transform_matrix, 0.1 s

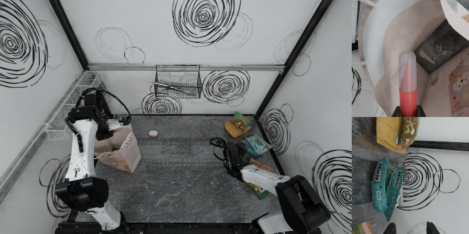R 379 -304 152, 73 -61 -32, 25 -20 95, 31. L 372 387 288, 37 8 -93, -85 -36 -37, 15. Camera -75 64 892, 67 0 -74, 0 -100 1
right matrix: 0.640 0.252 0.726 0.379 0.768 -0.195 -0.610 -0.304 -0.012 0.948 -0.318 0.152; gripper: 0.031
left matrix: 0.368 -0.853 0.370 0.372 -0.928 -0.363 0.085 0.387 0.062 -0.375 -0.925 0.288; gripper: 0.015

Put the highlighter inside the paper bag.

right matrix: 0.640 0.252 0.726 0.379 0.768 -0.195 -0.609 -0.304 -0.012 0.948 -0.319 0.152
left matrix: 0.369 -0.855 0.364 0.373 -0.927 -0.364 0.086 0.388 0.059 -0.369 -0.927 0.285; gripper: 0.014
